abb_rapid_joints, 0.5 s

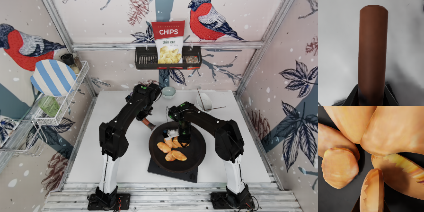R joints 38 120 102 -87 -6 -45, 259 -84 91, -30 -6 -95, 94 -15 -29, 15. L joints -28 122 126 -91 -21 -80, 392 162 182, 20 29 -94, 80 -60 -2, 31. Camera -119 51 884, 64 0 -77, -1 -100 -1
T_ROB_R: MoveAbsJ [37.6,120.4,101.9,-87.4,-6.4,-45.4], vmax, fine, tool0;
T_ROB_R: g_MoveTo 15.1;
T_ROB_L: MoveAbsJ [-28.2,122.1,126.2,-91.0,-20.6,-80.3], vmax, fine, tool0;
T_ROB_L: g_MoveTo 31.2;

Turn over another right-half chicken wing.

T_ROB_R: MoveAbsJ [38.1,119.0,102.6,-89.8,-6.9,-44.6], vmax, fine, tool0;
T_ROB_R: g_MoveTo 8.7;
T_ROB_L: g_MoveTo 24.5;
